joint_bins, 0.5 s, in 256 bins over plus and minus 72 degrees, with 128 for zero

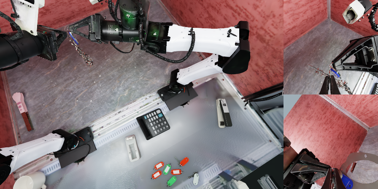R joints 51 61 55 11 -10 59, 219 10 406, 49 87 7, 50 -21 -84, 2. L joints -50 74 103 -63 0 0, 211 50 411, 53 -63 -57, -77 -64 0, 2. Camera -142 -30 714, 27 -12 -95, -47 -88 -2

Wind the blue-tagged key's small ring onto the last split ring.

124 129 130 127 120 142 0 128 102 76 190 127 127 0
